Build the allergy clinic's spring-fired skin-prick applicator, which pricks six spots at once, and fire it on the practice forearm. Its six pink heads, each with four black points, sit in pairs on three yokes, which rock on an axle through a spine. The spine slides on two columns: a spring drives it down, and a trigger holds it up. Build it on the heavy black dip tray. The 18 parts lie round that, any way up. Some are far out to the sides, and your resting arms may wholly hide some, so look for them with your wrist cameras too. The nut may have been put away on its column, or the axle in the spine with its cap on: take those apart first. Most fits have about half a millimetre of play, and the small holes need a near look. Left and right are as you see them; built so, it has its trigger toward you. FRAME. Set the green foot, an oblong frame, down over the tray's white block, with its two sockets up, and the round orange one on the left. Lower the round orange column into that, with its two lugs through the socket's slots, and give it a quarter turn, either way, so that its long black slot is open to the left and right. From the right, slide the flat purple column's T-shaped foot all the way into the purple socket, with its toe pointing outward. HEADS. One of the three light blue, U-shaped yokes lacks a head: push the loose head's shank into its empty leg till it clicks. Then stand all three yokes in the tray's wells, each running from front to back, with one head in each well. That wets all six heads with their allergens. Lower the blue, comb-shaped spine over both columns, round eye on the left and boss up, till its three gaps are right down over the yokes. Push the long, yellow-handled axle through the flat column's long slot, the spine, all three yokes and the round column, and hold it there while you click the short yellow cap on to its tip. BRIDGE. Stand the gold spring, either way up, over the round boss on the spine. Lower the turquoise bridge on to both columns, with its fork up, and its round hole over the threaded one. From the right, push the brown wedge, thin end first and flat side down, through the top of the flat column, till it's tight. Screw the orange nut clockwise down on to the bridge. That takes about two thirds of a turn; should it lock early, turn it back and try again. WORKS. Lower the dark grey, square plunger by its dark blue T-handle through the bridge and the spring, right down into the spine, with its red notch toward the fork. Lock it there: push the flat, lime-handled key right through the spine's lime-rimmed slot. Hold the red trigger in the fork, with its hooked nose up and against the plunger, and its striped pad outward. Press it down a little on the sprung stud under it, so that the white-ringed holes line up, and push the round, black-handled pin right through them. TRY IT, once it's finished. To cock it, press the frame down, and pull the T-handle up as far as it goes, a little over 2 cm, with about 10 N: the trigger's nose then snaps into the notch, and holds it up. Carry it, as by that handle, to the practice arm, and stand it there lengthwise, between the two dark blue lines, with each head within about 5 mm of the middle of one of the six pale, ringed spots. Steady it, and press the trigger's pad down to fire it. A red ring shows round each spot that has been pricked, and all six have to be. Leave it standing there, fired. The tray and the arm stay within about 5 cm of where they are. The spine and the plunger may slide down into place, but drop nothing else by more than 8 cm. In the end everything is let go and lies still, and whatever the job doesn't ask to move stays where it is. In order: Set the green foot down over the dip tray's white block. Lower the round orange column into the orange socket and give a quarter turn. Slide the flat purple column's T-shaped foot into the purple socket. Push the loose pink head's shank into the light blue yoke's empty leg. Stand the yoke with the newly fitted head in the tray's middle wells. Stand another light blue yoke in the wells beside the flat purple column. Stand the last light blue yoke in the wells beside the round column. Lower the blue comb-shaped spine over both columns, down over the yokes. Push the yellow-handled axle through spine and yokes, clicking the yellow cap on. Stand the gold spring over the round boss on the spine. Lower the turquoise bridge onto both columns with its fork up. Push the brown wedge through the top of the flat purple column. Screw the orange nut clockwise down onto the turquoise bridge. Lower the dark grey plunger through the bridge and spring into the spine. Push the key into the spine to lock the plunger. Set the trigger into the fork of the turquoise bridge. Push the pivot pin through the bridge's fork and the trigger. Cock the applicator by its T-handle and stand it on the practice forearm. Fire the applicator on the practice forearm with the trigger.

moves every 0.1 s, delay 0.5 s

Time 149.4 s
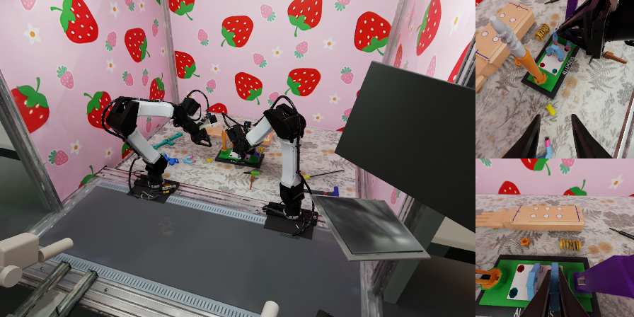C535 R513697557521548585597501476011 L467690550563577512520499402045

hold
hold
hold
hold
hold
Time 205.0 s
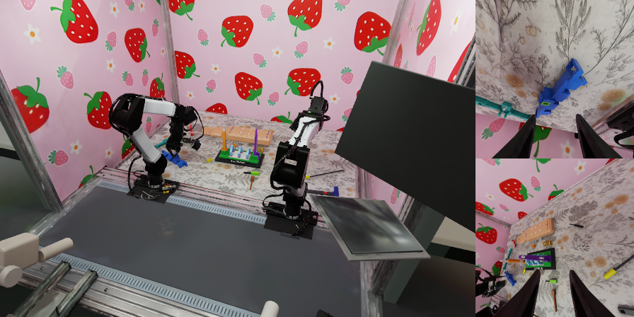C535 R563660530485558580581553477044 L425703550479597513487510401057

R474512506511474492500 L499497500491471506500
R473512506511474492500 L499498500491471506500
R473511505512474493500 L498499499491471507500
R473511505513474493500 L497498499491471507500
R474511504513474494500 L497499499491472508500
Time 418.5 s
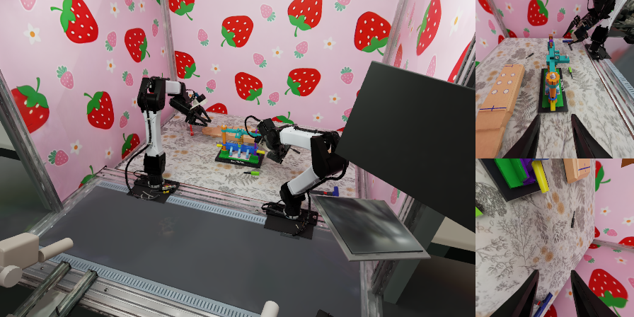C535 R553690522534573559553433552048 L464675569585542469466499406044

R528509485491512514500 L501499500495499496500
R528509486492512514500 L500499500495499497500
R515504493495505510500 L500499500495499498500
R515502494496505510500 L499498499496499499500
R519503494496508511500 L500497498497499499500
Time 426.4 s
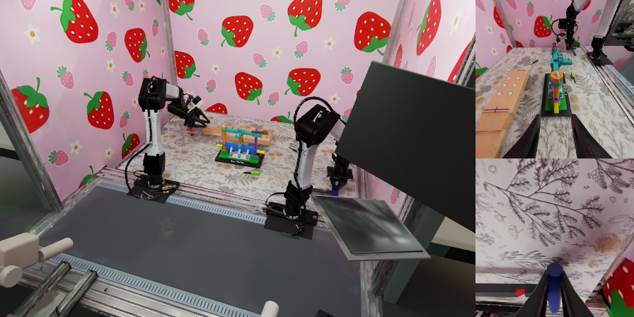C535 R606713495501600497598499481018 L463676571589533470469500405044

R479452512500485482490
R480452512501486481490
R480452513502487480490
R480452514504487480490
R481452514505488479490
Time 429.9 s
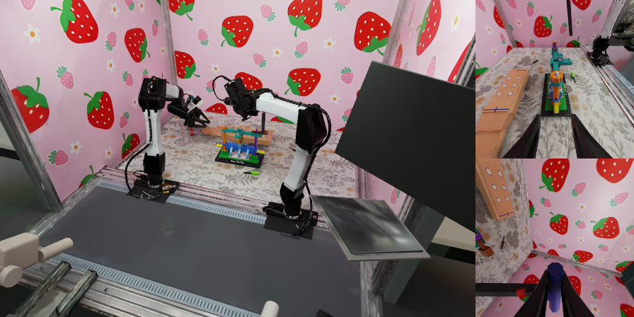C535 R521634548541522588498403525018 L463676571589533470469500405044

R470481514515495508490
R470483513514494508490
R475484511512495508490
R478491509510496508490
R483493506509497508490
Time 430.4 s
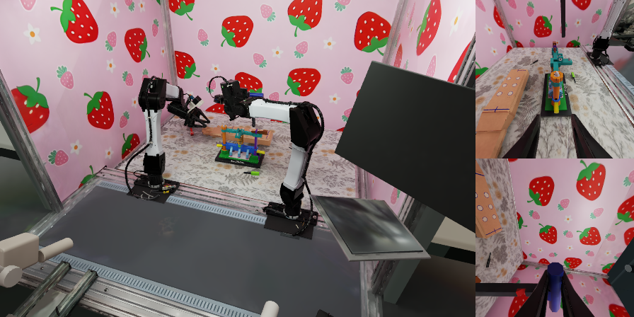C535 R508631555534509594493401512018 L463676571589533470469500405044

R487492504508498508490
R490496501507498507490
R494498499506498507490
R496499498505498507490
R496497499505499507490
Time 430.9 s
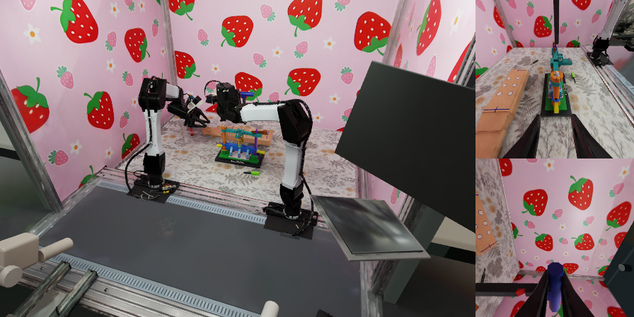C535 R499632561530502595493400504018 L463676571589533470469500405044

R496496499505499506490
R495497499504499506490
R496499498504499505490
R496499498503499505490
R496497498504499505490
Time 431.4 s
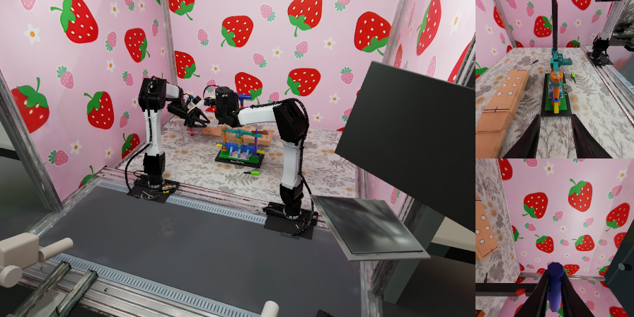C535 R497636562529500596494400502018 L463676571589533470469500405044

R496494499504499506490
R497492499504499506490
R497491499504499506490
R497491499504499506490
R497491499504499506490
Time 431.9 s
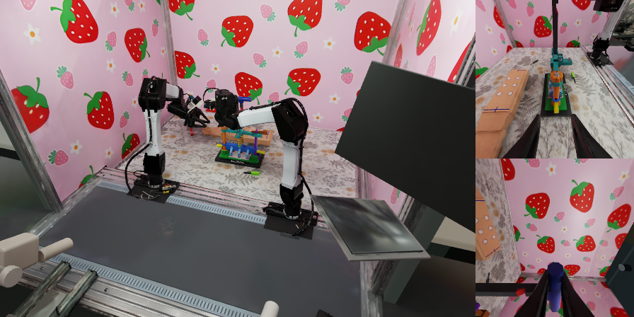C535 R497639562529500596493400503018 L463676571589533470469500405044

R497491499504499506490
R498493499503499505490
R499494500502499504490
R499496500
R500496500
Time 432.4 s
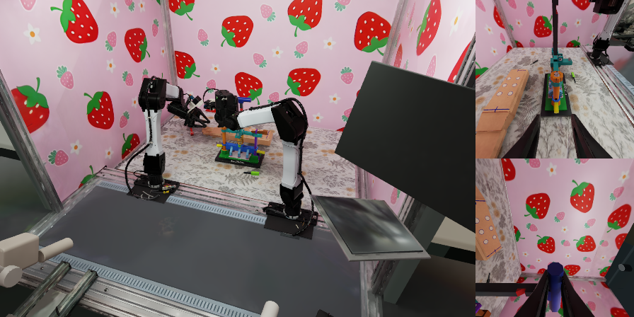C535 R497639561528500596494400502018 L463676571589533470469500405044

R500497500
R500497500
R500497500
R501497500
R501497500
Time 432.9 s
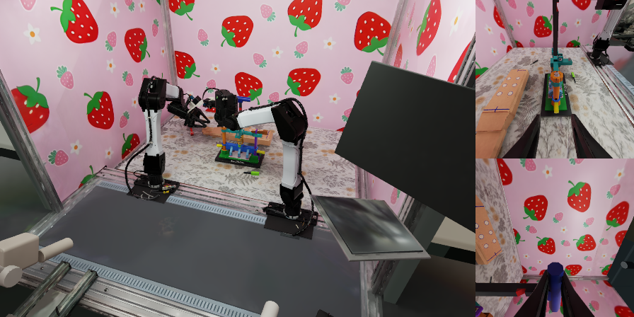C535 R496638561527499596498400499018 L463676571589533470469500405044

R501497500
R501497500
R501497500
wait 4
R501501499
R502502499501501500490
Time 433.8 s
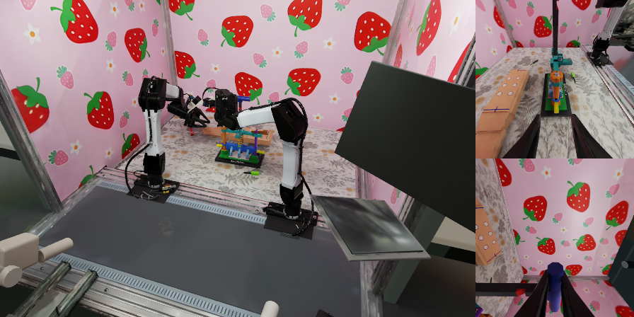C535 R496637561527499596499400499018 L463676571589533470469500405044

R502504499
R502507499
R501511498
R501515498
R501517498
R501517498
R500515499498501497490
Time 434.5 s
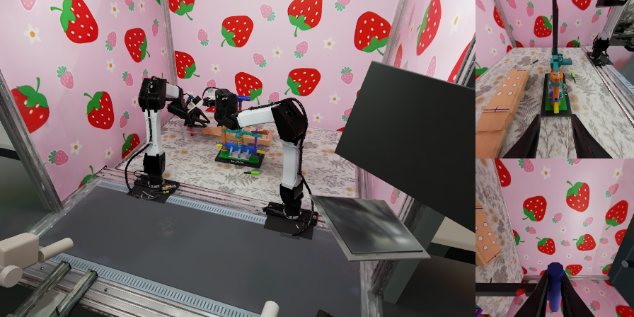C535 R496636561527498596500400498018 L463676571589533470469500405044

R500514499498500497490
R500514499498501497490
R500514499498501497490
R500515499498501497490
R500515499498501497490
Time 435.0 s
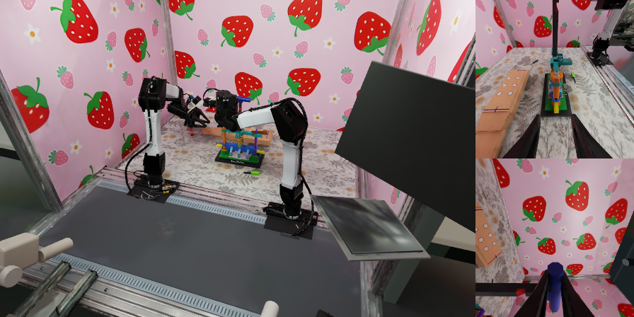C535 R496638561527497596501400497018 L463676571589533470469500405044

R500513499
R499511500
R499511500
R499510500
R499508500
R500505500
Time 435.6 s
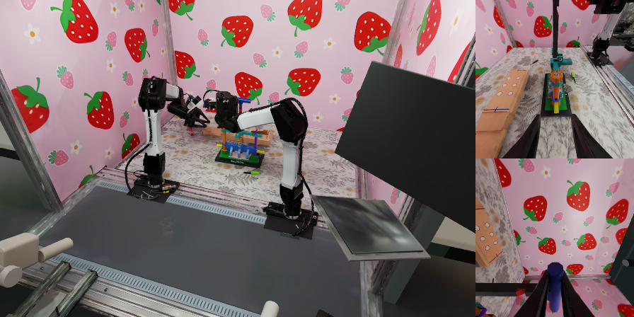C535 R496639561527498596500400498018 L463676571589533470469500405044

R500502500
R501501500
R501504500
R501506501
R501506501
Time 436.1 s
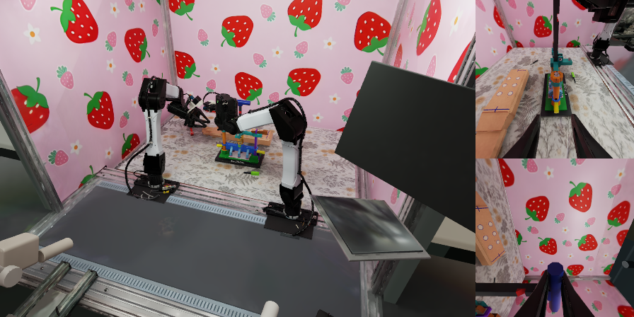C535 R496642561527498596499400499018 L463676571589533470469500405044

R501503501
hold
hold
hold
R501499500501500501490
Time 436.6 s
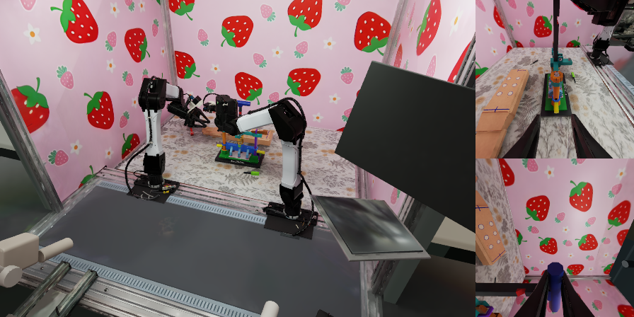C535 R496643561528498596498400499018 L463676571589533470469500405044

R500498499502500502490
R500504499502500502490
R500511499502500502490
R499518499
R499522500
R499521501
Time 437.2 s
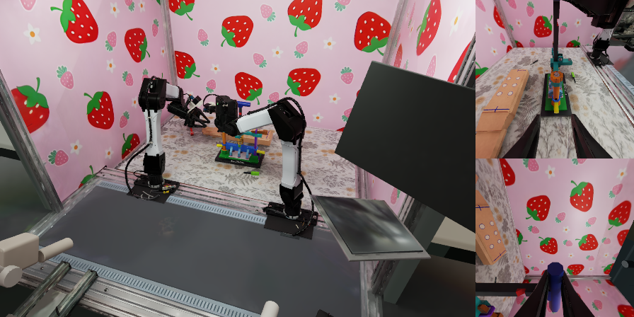C535 R496643561528498596499400498018 L463676571589533470469500405044

R499519501500500500490
R499515501
R500510500
R500508500
R500506500
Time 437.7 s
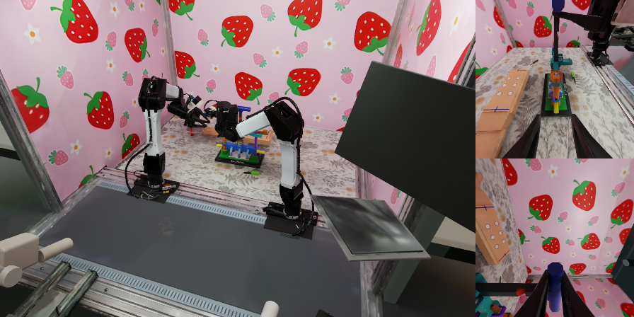C535 R496651561528497596499400498018 L463676571589533470469500405044

R500507501500500500490
R500505501
R500503501
R500502501
R500502500
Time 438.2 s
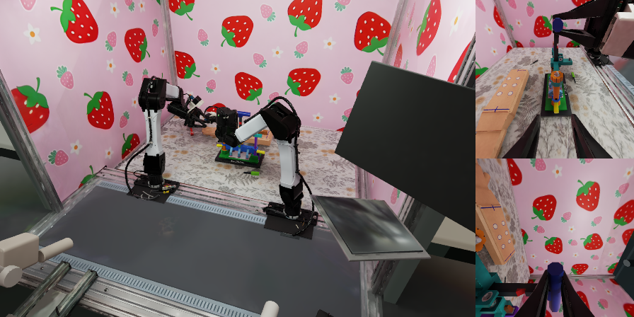C535 R496656561528498596499400498018 L463676571589533470469500405044

R500502500
R501502500
R500502501
hold
R500502500
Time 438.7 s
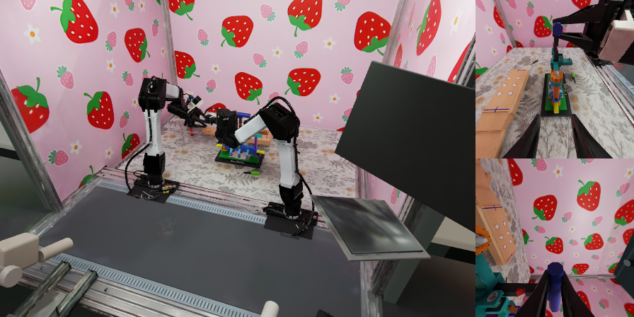C535 R496657561528498596499400498018 L463676571589533470469500405044

hold
hold
hold
R500500500
R500501500
R500503501
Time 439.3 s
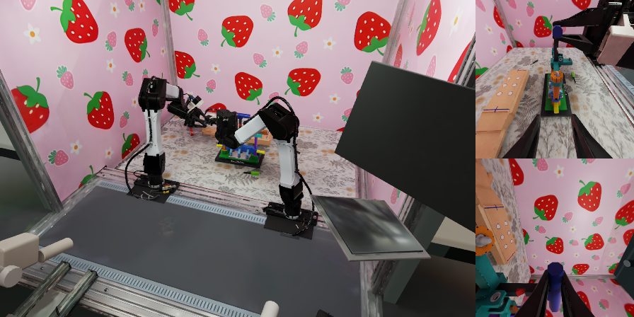C535 R496658561528498596498400498018 L463676571589534470469500405044

R500506501
R500506501
R500504501
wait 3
R499502499
R498503498502500501490
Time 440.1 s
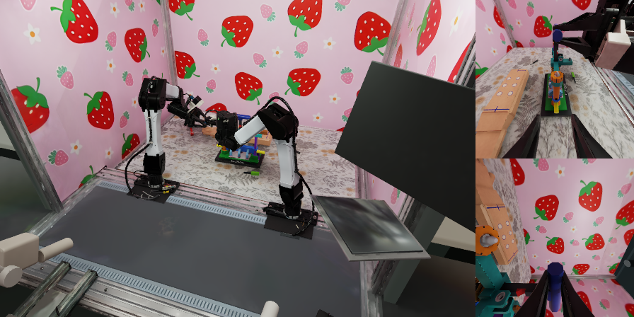C535 R496660561528498596498400498018 L463676571589534470469500405044

R498506499
R499508500
R500508500500500500490
R500508500
R500509500
R500509501
R499510501
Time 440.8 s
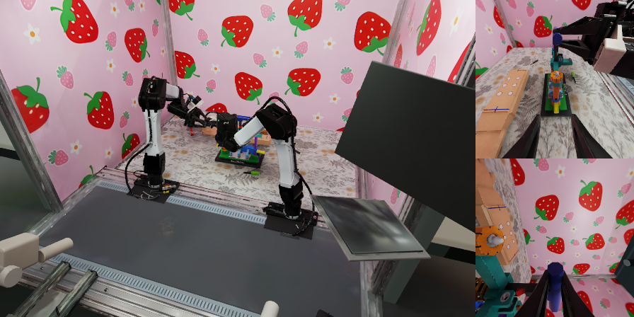C535 R496661561528497596498400497018 L463676571589534470469500405044

R499510501
R498510501
R498510501
R498510501
R498510501
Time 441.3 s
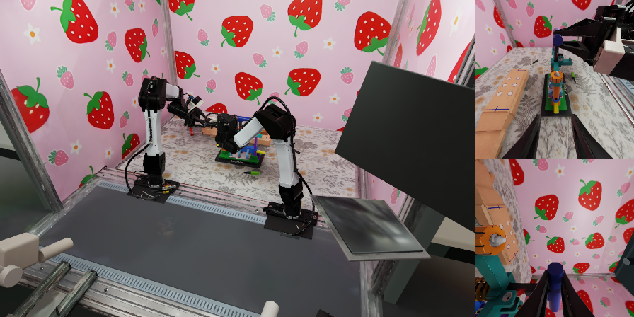C535 R496661560528496596499400496018 L463676571589534470469500405044

R498510501
R498509500
R498509500
R498509501
R499509501
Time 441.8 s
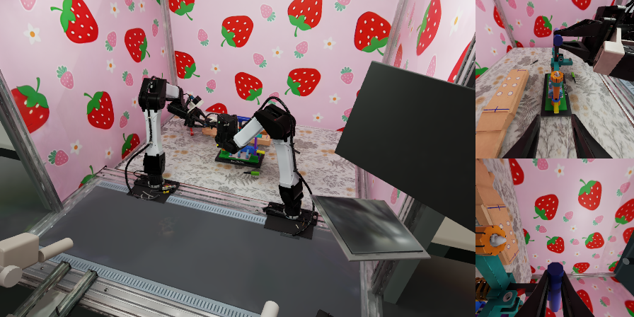C535 R496662560529496596499400496018 L463676571589534470469500405044

R500506501
R501502500
R500502500499501499490
R500502500499503499490
R499501499499501499490
R499497499500499500490
R499496499500497500490
R499496499500495500490
R499496500500497500490
R498496501500500500490
R499496502500502500490
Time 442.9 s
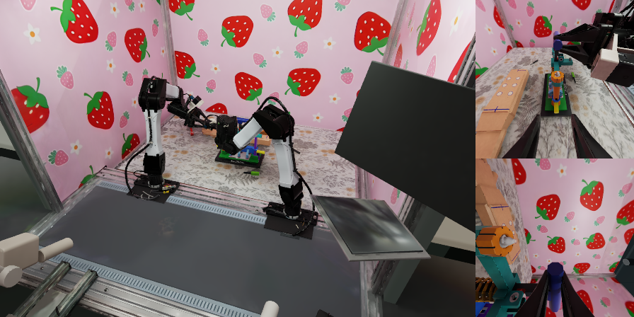C535 R496664560529496596498400497018 L463676571589534470469500405044

R500495503500504500490
R500495503500502500490
R500495502500499500490
R500496501500496500490
R500496500499495500490
